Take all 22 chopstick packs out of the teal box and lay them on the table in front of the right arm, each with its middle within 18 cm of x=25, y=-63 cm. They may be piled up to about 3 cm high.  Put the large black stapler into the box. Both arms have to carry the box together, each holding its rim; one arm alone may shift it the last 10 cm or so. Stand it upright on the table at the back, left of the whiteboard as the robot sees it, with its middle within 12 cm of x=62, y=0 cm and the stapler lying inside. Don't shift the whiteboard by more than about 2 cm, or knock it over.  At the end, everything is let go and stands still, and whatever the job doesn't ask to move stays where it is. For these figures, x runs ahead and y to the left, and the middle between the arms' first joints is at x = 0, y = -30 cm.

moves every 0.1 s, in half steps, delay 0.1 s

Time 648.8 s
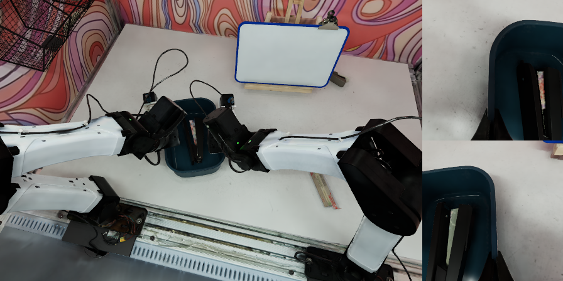C560 R500666352478569569597516516005 L461668352503582558597485517005

R501460494 L505454495
R505462497 L508460500
R510464500 L512464505503504497496
R513464501503504497496 L514466505505504495496
R513464501505504497496 L514466507505504495496
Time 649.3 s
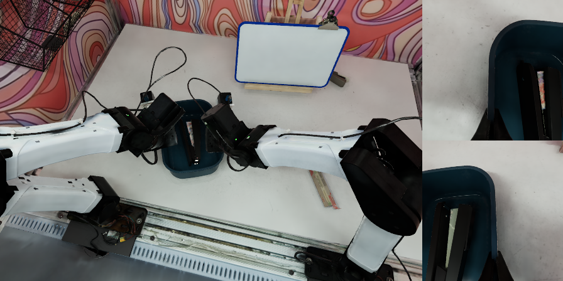C560 R498665351476571565597518517005 L459666350500584554597487519005

R513464501505504497496 L514466507505504495496
R511466502505502497496 L514468509507504496496
R509474504505502497496 L513474509507502496496
R507484504505502497496 L508484508505500497496
R501492506 L504492507
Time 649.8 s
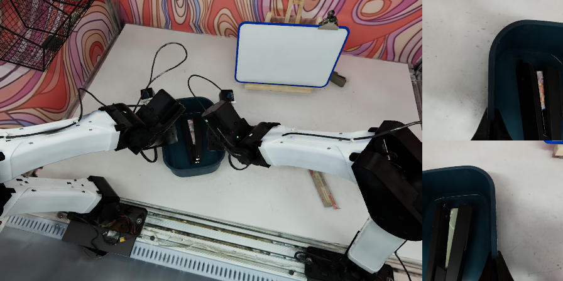C560 R499662351477572566597517516005 L460663350502584555598486517005

R501496504 L503494505
R501496506 L503496505
R501496506 L503496505
R501496506 L503496505
R499496504 L501496506
L501496504
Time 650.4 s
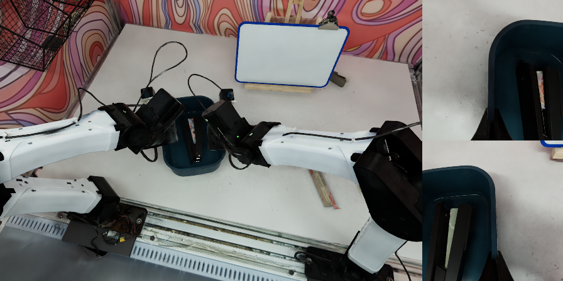C560 R500661351478571567597516516005 L460662351503583555598486517005

L501498504
hold
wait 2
R497496513 L497494515
R494494526 L496492528500502500496
R487490550499502502496 L493488555
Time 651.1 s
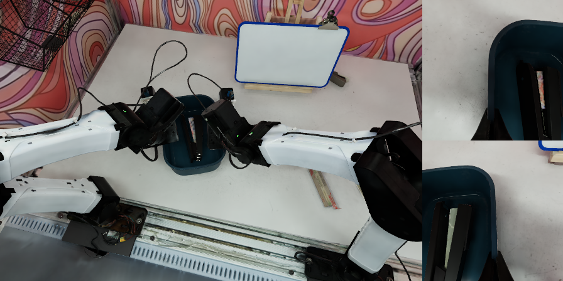C560 R500660352478570568598515516005 L461661352503583556597485517005

R482492570 L489490575498504500496
R484502555 L494500559496506501496
R484512555495502503496 L494508559496508499496
R483518558493502504496 L492514562494508499496
R479520560493502506496 L491516564494508499496
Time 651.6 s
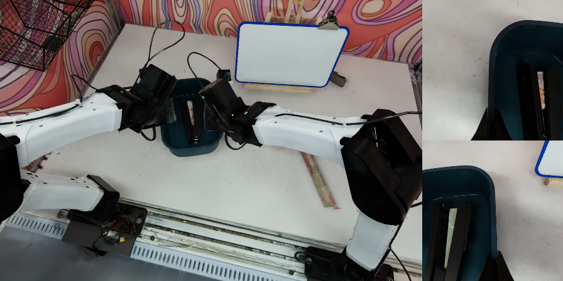C560 R498656364481569570598514514005 L459658365504582558598485515005

R481518568493502506496 L492514572496508499496
R481516568495502503496 L493514574495508497496
R480516564495502503496 L492514568495508497496
R481518566495502503496 L492514570495508497496
R479518569493502504496 L492516572495508497496
